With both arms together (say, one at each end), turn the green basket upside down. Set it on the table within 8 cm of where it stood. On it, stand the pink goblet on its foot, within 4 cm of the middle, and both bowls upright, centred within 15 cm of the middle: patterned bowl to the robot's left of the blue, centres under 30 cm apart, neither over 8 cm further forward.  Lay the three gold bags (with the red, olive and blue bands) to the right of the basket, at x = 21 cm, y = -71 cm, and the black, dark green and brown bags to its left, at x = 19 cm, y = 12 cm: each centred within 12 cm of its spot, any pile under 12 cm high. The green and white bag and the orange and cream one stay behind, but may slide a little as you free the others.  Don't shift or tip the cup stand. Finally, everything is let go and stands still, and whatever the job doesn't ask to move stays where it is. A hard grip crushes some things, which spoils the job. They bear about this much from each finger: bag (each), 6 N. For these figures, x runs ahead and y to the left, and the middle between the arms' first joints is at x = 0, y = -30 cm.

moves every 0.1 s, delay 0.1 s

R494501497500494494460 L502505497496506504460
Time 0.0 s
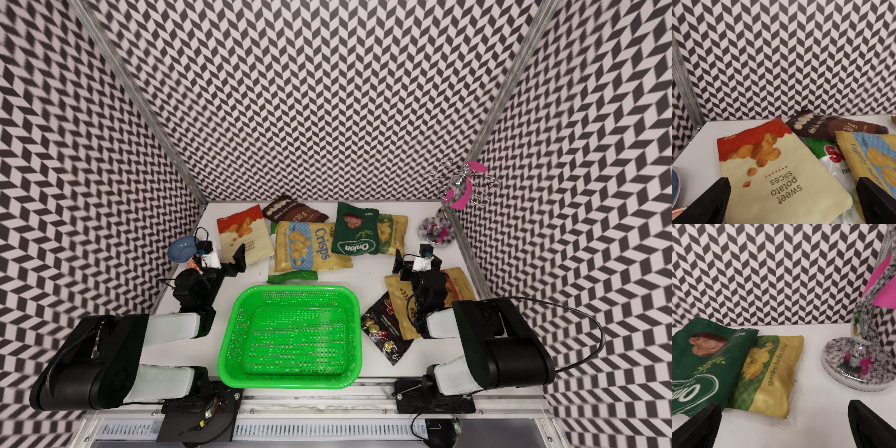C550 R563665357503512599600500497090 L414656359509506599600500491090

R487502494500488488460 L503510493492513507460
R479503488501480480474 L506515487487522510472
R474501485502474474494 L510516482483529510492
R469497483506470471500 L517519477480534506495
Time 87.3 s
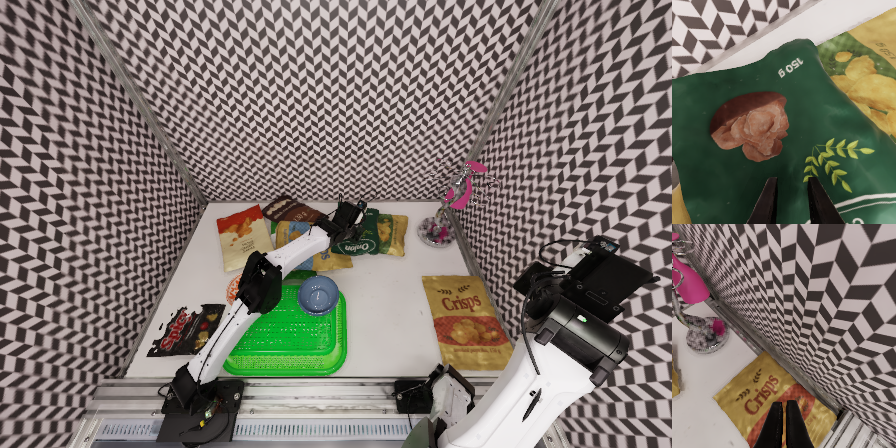C550 R609614304559557557569501428001 L520682394535571562582510443021

L495513499497500502500
L495513499
L496514500
L496517500
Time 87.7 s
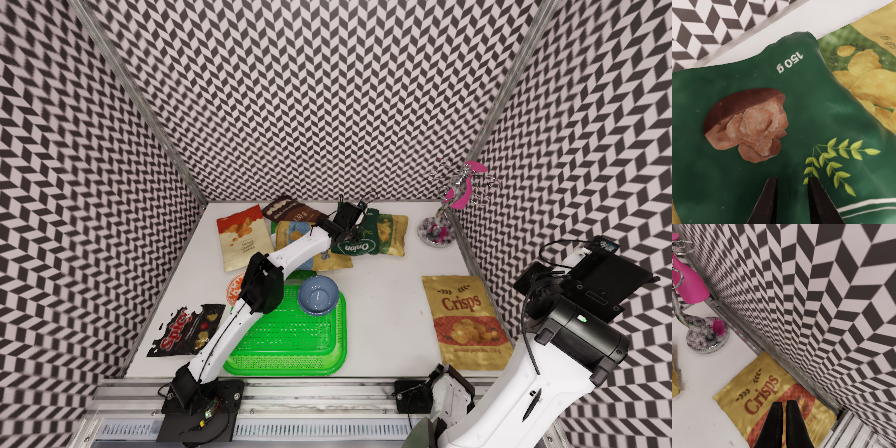C550 R609614304559557557569501428001 L520684394534572561581510443021

L496517500
L495516500
L495514500
L496509501
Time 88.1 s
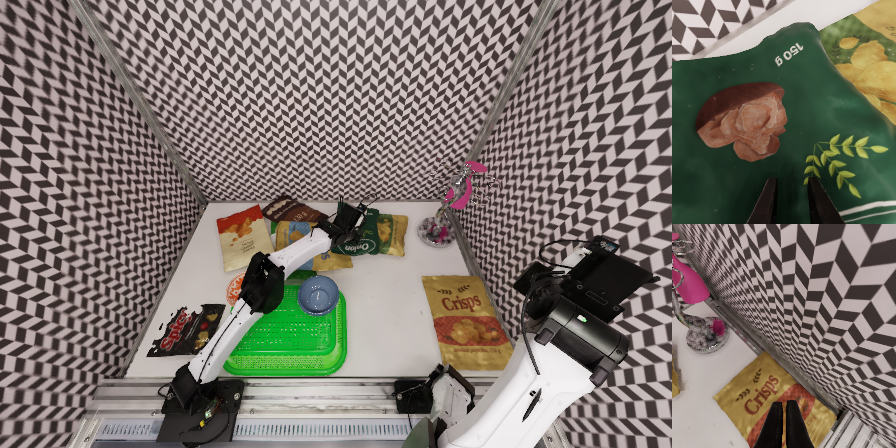C550 R609614304559557557569501428001 L520687394534572560581510443021

L497507501
L496508501
L496508500
L498507499
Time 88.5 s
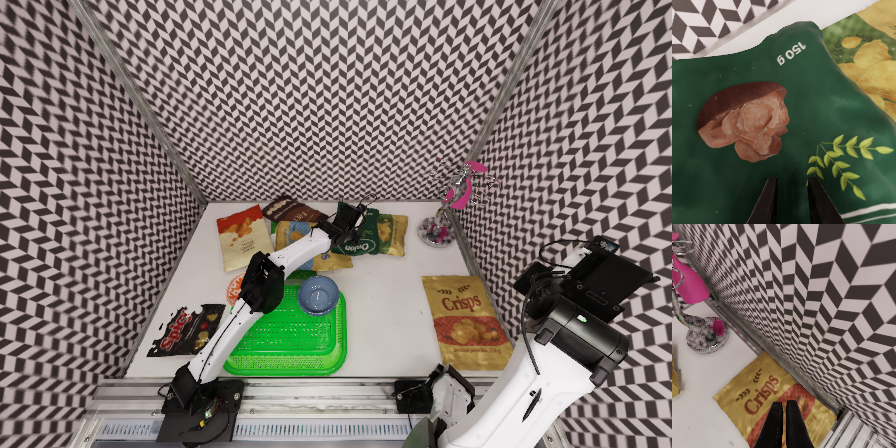C550 R609614304559557557569501428001 L519687394533572561582510443021

L499503499
hold
L502499500
L501499500
hold
L502498500
L501498500
L501498500
L502498500
L501498500
L501498500
L501498500
L501498500
hold
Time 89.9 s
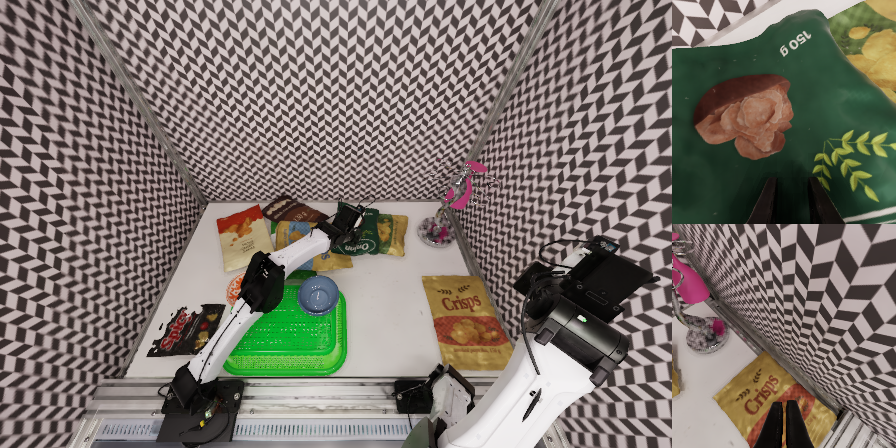C550 R609614304559557557569501428001 L518689395533573560582510443021

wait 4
L500502499
L499504499
L499505499
L499506499
L499507499
L499508499
L499510499
L499510499
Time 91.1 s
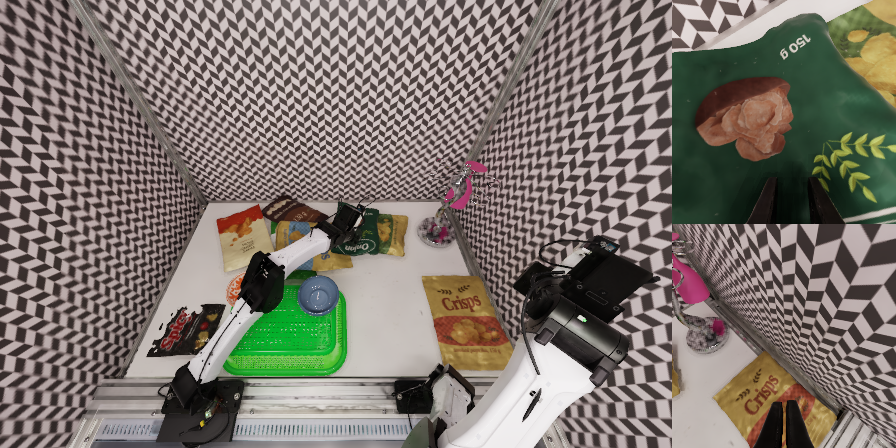C550 R609614304559557557569501428001 L518689395533573560582510443021

L499510499
L499510500
L499509500
L499509500
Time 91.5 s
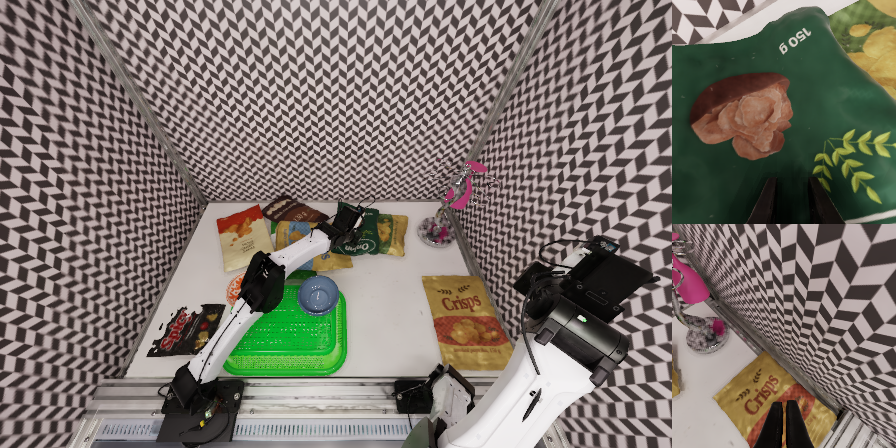C550 R609614304559557557569501428001 L518690394533573560582510443021

L499511500
L498511499
L498512499
L498514499
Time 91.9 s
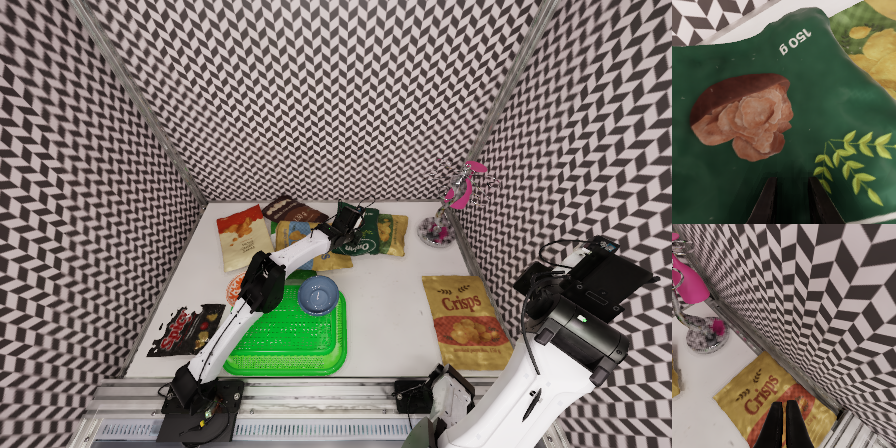C550 R609614304559557557569501428001 L519690395533572561582510443021

L497513499
L497514499
L497516498
L496517498
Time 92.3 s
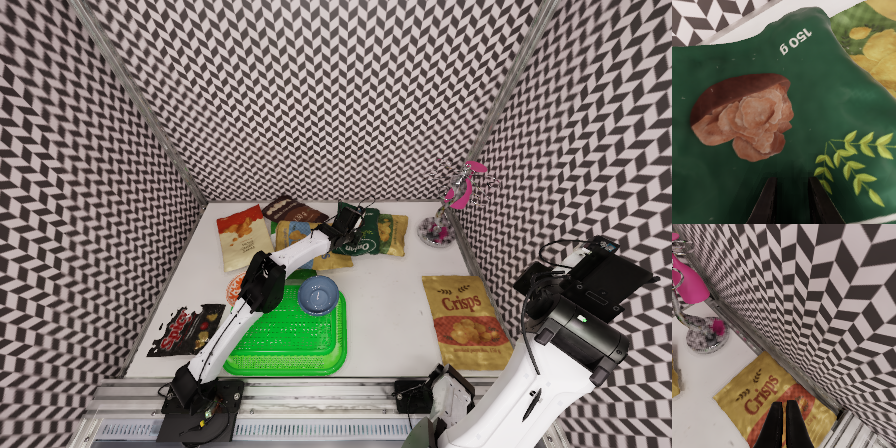C550 R609614304559557557569501428001 L519690395534572561582510443021

L500500500500500500500
L500500500
hold
hold
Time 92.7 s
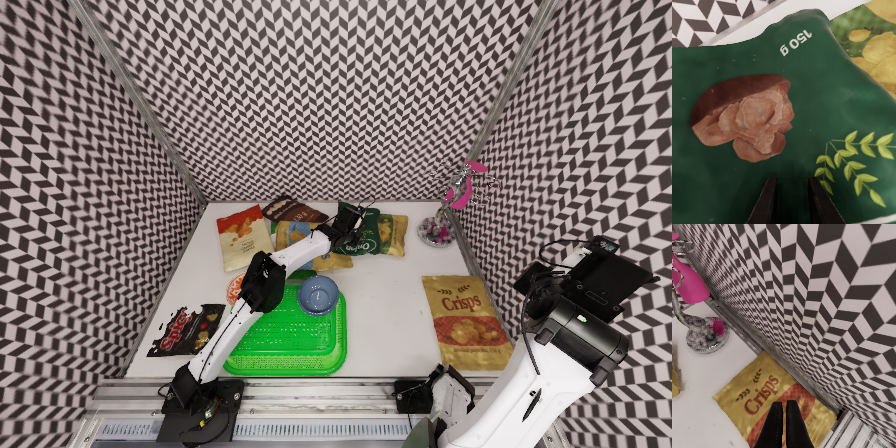C550 R609614304559557557569501428001 L519690395534571562582510444021

L499503499500500500485
L499502499500500500485
L499502499500500500490
L499502499
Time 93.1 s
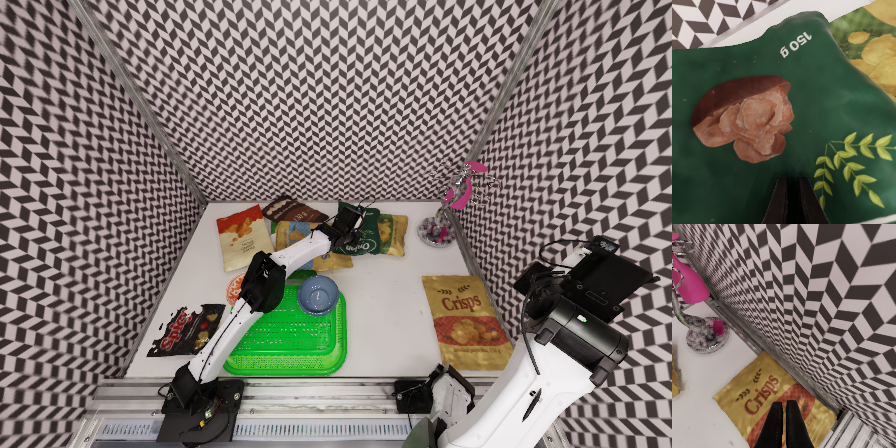C550 R609614304559557557569501428001 L519690395534571562582510444007

L499502499
L498502499
L498501498499500501506
L498501498
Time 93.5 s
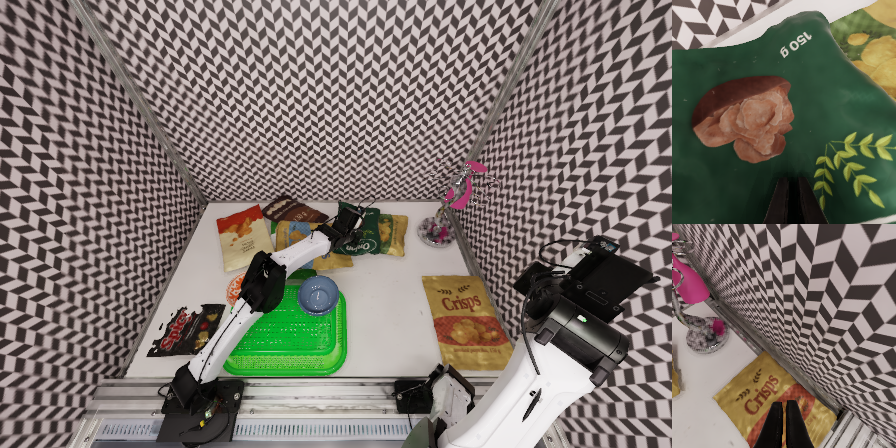C550 R609614304559557557569501428001 L520690396535570562582509443006

L497501498
L497501498
L498501498
L498501498
L498501498
L498501498
L498501498
L498500498
hold
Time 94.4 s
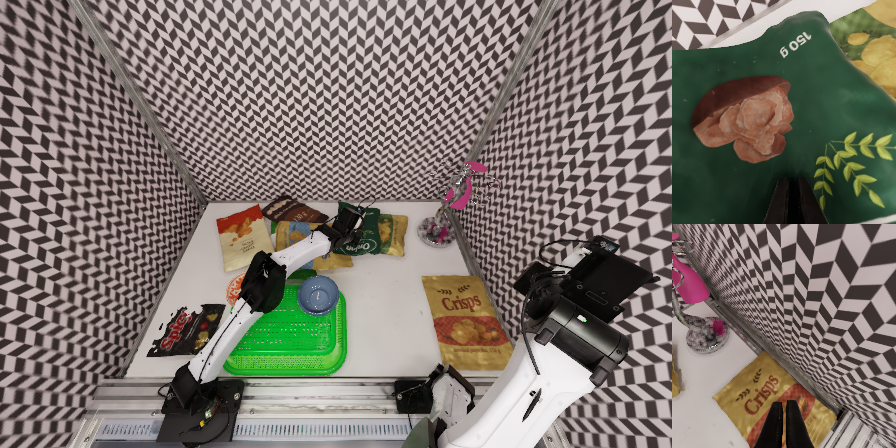C550 R609614304559557557569501428001 L520691396535570562582509443006

hold
hold
hold
hold
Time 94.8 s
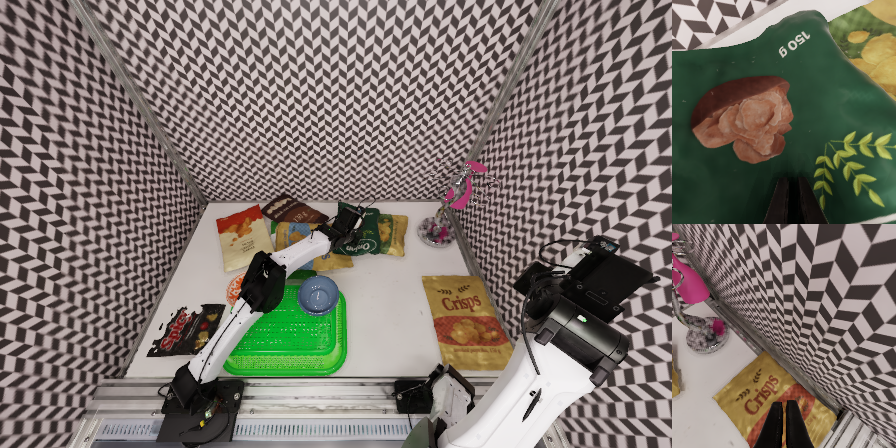C550 R609614304559557557569501428001 L519691395535571562582509443006

hold
hold
hold
L500492501
L500485501
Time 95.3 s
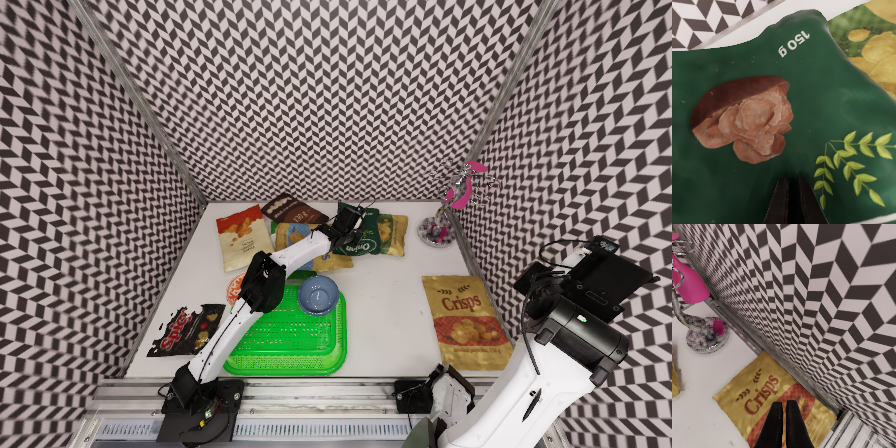C550 R609614304559557557569501428001 L519691395534571561582509443006

L500475500
L500468499
L500455498503500498500
L501443497504500496500
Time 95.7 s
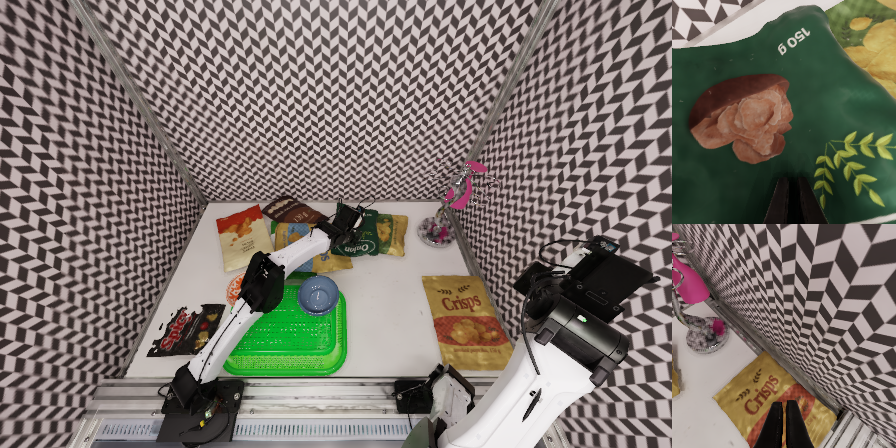C550 R609614304559557557569501428001 L517690393531575558581510443006

L504445501506500495500
L508449506509500492500
L511457510510500491500
L511464511509500492500
